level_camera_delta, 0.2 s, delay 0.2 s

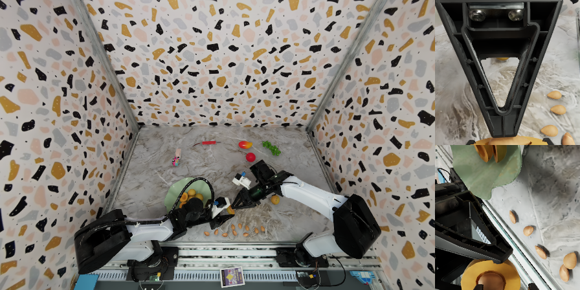R 87 747 300, -75 60 -26, 55 80 24, 29. L 58 758 285, 91 30 30, 31 0 -95, 44. Camera 876, 1 76 65, 100 -1 0

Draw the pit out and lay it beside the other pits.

R500494497499499503499 L500500500500500500498
